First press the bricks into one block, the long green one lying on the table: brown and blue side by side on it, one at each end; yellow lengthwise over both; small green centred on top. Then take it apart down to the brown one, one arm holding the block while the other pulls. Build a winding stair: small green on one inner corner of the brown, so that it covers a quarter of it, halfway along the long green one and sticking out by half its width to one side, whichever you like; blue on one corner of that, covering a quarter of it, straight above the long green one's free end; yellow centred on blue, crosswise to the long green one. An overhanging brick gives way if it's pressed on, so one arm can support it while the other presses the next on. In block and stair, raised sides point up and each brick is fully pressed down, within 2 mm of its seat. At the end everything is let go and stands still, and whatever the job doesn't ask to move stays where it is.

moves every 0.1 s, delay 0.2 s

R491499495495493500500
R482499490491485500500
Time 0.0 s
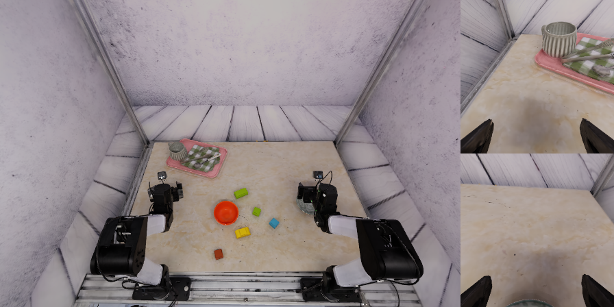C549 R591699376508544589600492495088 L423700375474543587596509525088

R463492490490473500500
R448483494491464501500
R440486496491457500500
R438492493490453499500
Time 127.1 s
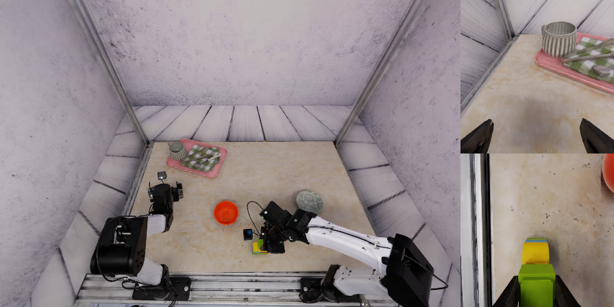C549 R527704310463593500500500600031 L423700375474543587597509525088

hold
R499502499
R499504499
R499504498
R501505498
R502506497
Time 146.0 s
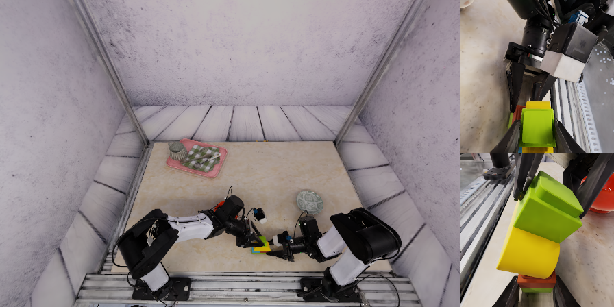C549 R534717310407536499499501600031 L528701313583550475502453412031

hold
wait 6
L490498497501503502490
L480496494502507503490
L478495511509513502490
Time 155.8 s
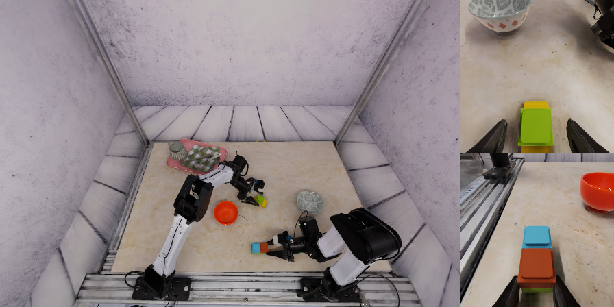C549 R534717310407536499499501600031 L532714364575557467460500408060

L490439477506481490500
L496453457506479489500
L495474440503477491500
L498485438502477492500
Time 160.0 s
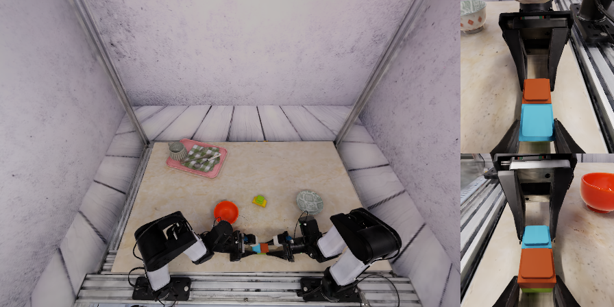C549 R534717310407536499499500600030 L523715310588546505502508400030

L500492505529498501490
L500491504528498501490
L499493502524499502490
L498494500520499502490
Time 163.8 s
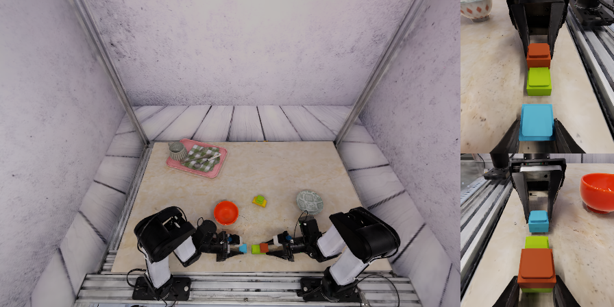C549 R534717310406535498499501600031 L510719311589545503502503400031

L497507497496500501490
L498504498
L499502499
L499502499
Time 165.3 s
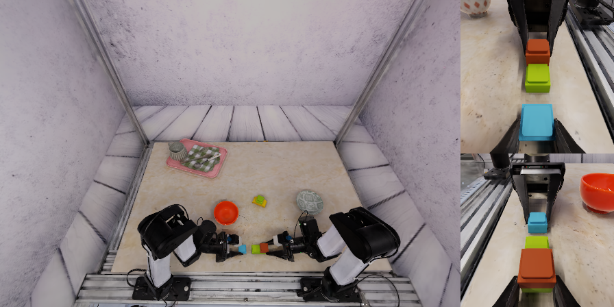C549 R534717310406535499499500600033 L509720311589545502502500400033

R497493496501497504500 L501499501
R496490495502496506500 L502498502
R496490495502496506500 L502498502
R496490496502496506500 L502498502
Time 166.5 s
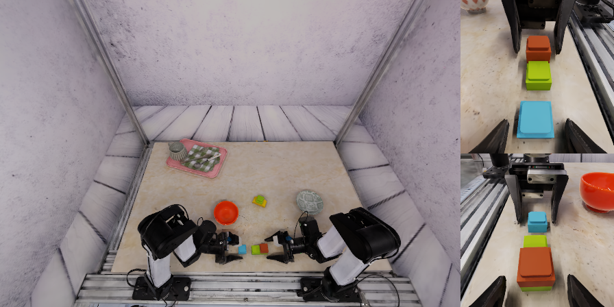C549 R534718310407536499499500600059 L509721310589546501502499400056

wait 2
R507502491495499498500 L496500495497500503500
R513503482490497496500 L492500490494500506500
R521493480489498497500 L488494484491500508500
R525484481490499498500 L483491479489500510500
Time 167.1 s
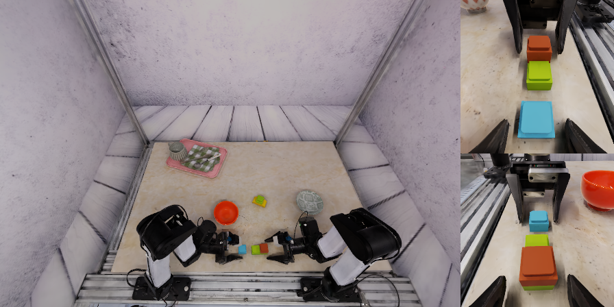C549 R535718308407537498499503600059 L509720310588547502502499400056

R530469499492505498500 L480479470490504511500
R532458512493510498500 L477470464491508511500
R523454544495516496500 L484463486495517510500
R512454566498521495500 L492462510496526509500
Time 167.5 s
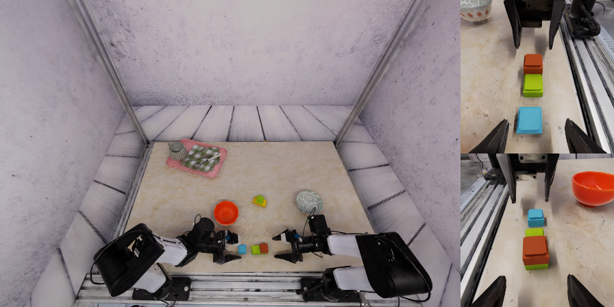C549 R544710313408540506507502600059 L506707306588548501501500400056

R499467572497520495500 L499482538495530512500
R495477578496522494500 L502501546493533513500
R495485579498521495500 L506511548492533511500
R496488579500520495500 L510506552493530508500
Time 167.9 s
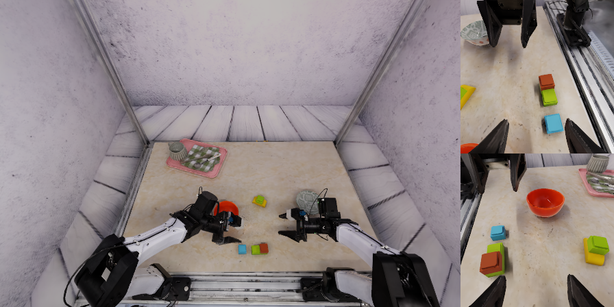C549 R546697332412542522524500597059 L509695324581557486481504402056

R495497571502517496500 L515502554493520503500
R493503565504514497500 L518501553492511501500
R492514549505510497500 L518504546490505500500
R493520537505507498500 L519506545490503499500
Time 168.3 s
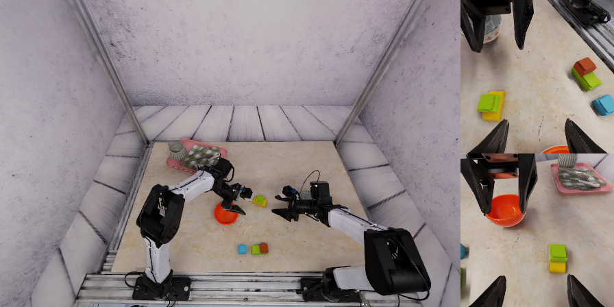C549 R543696352417546532537502593059 L517696351573563472460506409056

R494521525505504498500 L515516539491501498500
R496520519504503499500 L512524535492501498500
R497516513503502498500 L503534518492500498500
R498515509502502498500 L499539507493500497500
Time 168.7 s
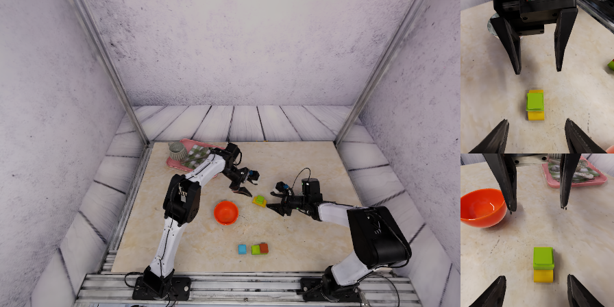C549 R541705358419547534540503592059 L525699369573563472458509410056

R500510506501502498500 L494537493492500498500
R501507506501502498500 L494533491492500498500
R502505505501502498500 L495528490492500498500
R502505505 L495524490491500498500
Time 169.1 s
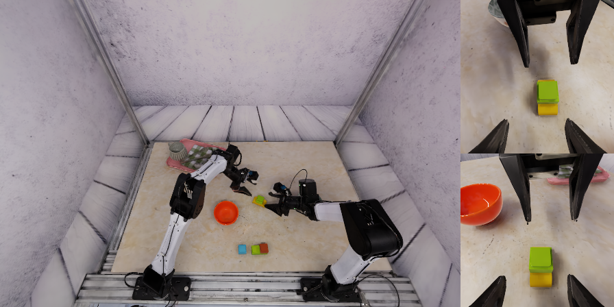C549 R540707359419547534540502592059 L524708372572563472458507410056

R502505504 L496519491491500498500
R502505504 L497515492491500498500
R502504504 L497513492491499498500
R501503502 L497512491491499498500
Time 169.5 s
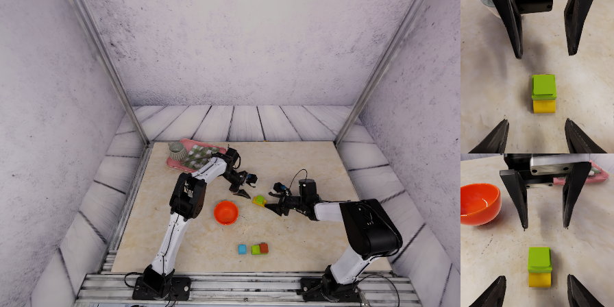C549 R540708360419547535541501591059 L523711371572563471458507410056

R501501502 L497511491491499498500
L497509492491499498500
L498508493493499499500
L499507494494500500500
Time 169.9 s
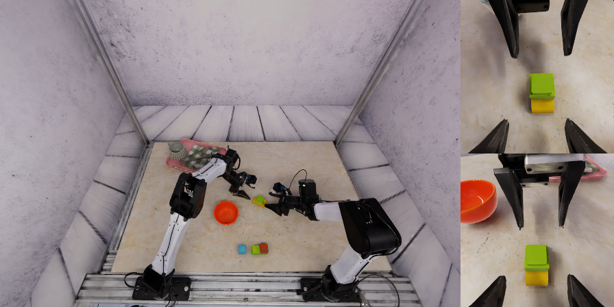C549 R540709360420548536542501591059 L523713371573562470458506410056

L499504495496500500500
L500500497
L501497499
L500497500
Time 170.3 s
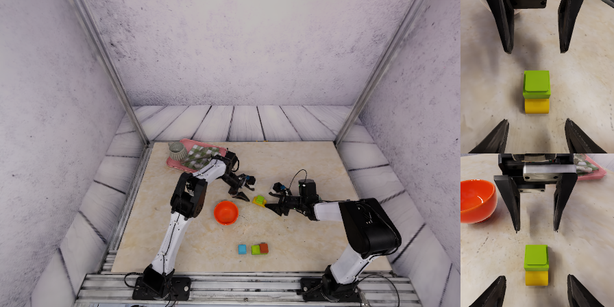C549 R540709360420548536542501591059 L522715369573560467458501409056

L500498500
L500498501
L500498501
L500498501
L501498501
L500498501
L500498501
R496501503501501501500 L505501501
R493504507502501501500 L510505501502499499500
R490506508 L512508500
R490507507 L512511499
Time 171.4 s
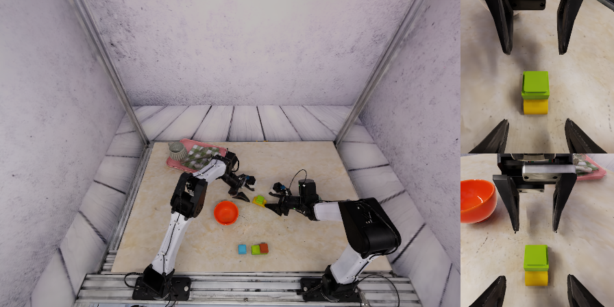C549 R540709361420548536542501591059 L523715369573559467459500409056

R492502507503502500500 L511508497
R494500508503502500500 L510508497
R494501507 L509508497
R494503507 L508509498
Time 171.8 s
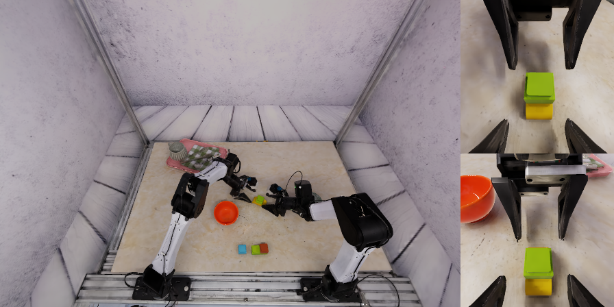C549 R537712361420548536541500591059 L525717369574559468460501409056

R495503505 L507507498
R495502504500501500500 L507508496500501500500
R495502504 L506510494
R496502503 L505510494
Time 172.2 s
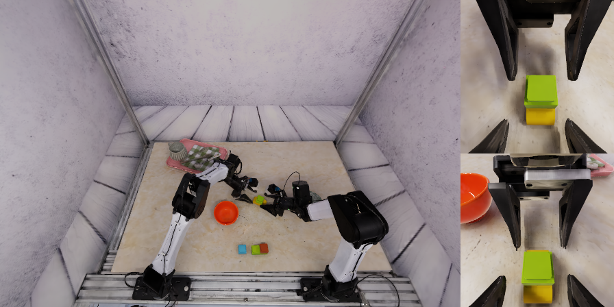C549 R536714362420548536541500591059 L526718369574559469460502408056

R497501502 L504509495
R499500502 L504508497
R499499502 L503507498
R499499502 L503507497
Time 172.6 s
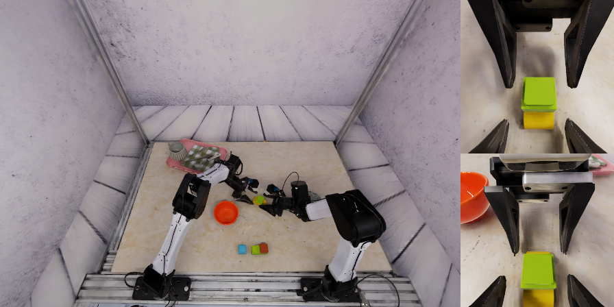C549 R535715362420548536541500591059 L527719368574559468460501408056

R499499502 L503507497
L503507497
R500500501500500500460 L502506498499501501460
R500500501500500500460 L500505499499501501460
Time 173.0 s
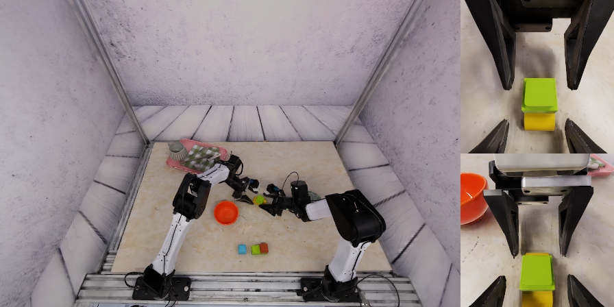C549 R535714363420548537542500591059 L527719368574559468459502409056

R500500500500500500460 L499503500499501501463
R500500500500500500470 L499502500500500501471
R500500500500500500470 L499502500500500501471
R500500500500500500470 L499502500500500501471
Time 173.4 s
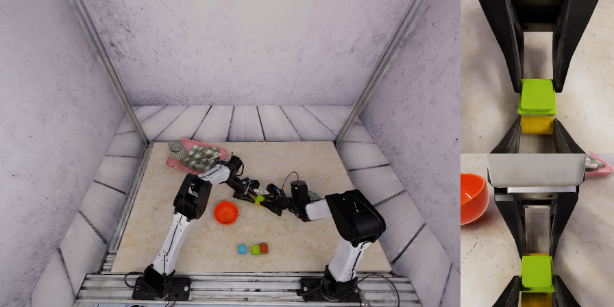C549 R535714363420548537542500591031 L528720367574559467459501409030

L499502500
L499502500
L499502500
L499502500
L499502500
L499502500
L499502500
L499502500
L499502500
L499502500
L499502500
L499502500
hold
R501498502506500498490
R501496505512501495490
R501494505518501492490
R501493505523501490490
R501491503526501488490
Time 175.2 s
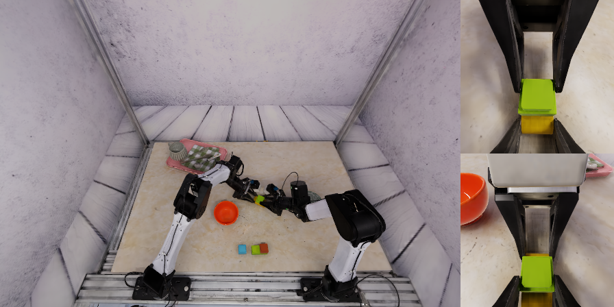C549 R534714363421547539542497591031 L527720367574559467458502409030

R501490502528502488490 L500501498
R501490501528502487490 L501502498
R501490500527501487490 L501502498
R501491499522501489490 L500501498
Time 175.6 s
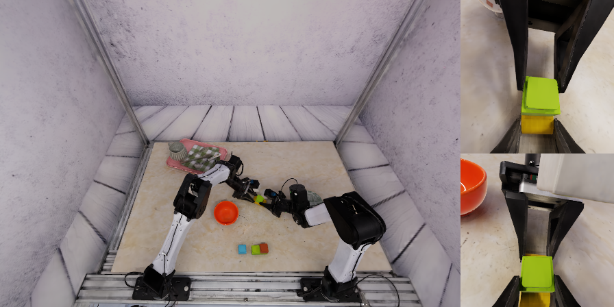C549 R534714362426546549541473587031 L527720368574559468459502409030

R501492497518500490490 L500502498
R501493497513500493490 L501501498
R501490497508500496490 L500501498
R501487496505500498490 L500501499
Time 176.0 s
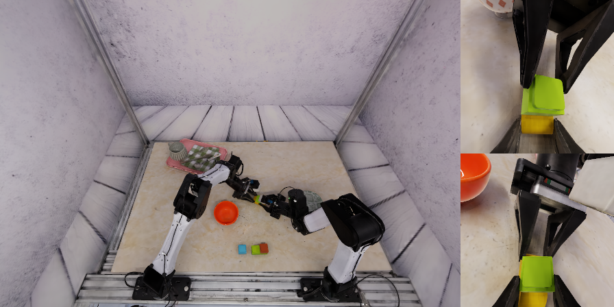C549 R533713362430544556538456582031 L527720368574559468459502409030

R501487496504500499490 L500501499
R501488496503499500490 L500501499
R501491497
R502496496
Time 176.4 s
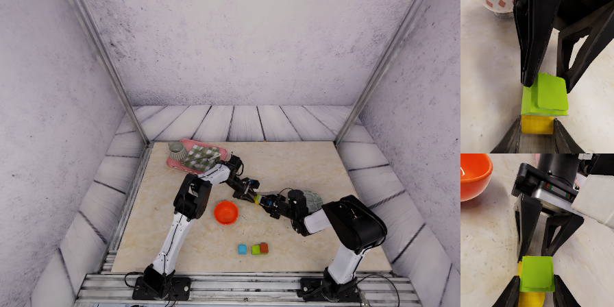C549 R533711362430543557537454580031 L527720367574559467459501409030

R502496496
R502496496
R502496497
R501498497
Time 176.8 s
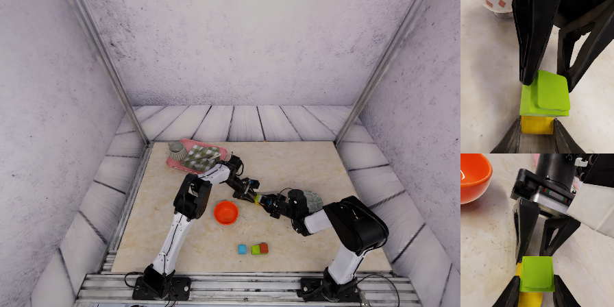C549 R533710361430543558537453580031 L527720367574559467459501409030

R500500498
R500501498
hold
hold
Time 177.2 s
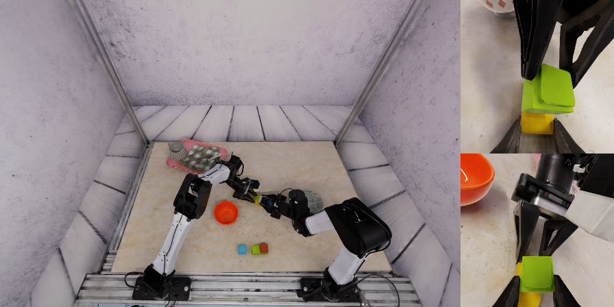C549 R533710361430543557536452580031 L527720367574559467459501409030

hold
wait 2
R503498491495497500490 L503491508501494500490
R506495482490494500490 L507481517502487500490
R504491460484488503490 L515465524504472497490
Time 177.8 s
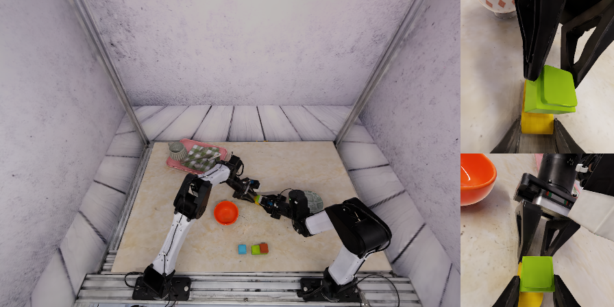C549 R533710360430544556536453581031 L528720367574559467459501409030

R502492443478482506490 L523449531507459495490
R498499425472476507490 L533448529509452493490
R496503416467473507490 L544448531511450490490
R495503419467474506490 L540463527512457488490
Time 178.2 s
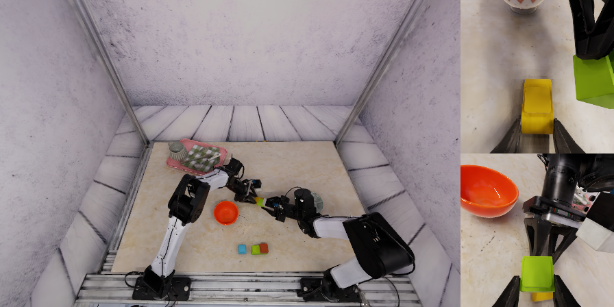C549 R534703348420545541526465590031 L530719365576564486487493401030

R495501424469476505490 L529475523511464487490
R495499438475482503490 L514483521510476488490
R494496451482486502490 L505491516507486491490
R493495463490491502490 L500495512504493494490
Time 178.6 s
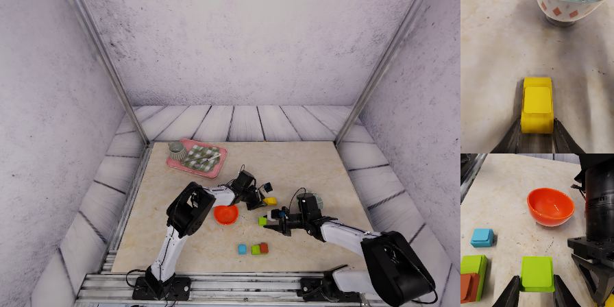C549 R533703327413548510506491599031 L540720364577562515520499402030

R493498470495494502490 L497500508502496496490
R495506478497497502490 L497500507502498497490
R496512485496498501490 L496500506
R497512493497500501490 L496500506
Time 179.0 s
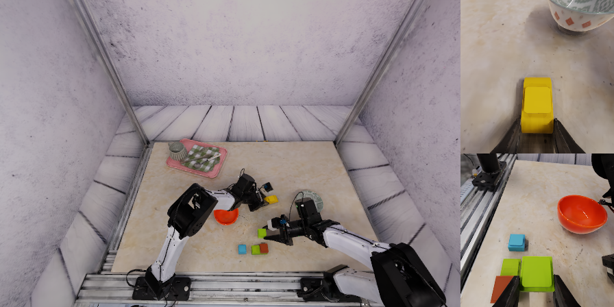C549 R531701317411546500497495600031 L541720366578559520525500403030

R497510496497500500490 L495500505
R497509497497500500490 L495500504
R497508498496500500490 L496500503
R498509498496500499490 L496500503
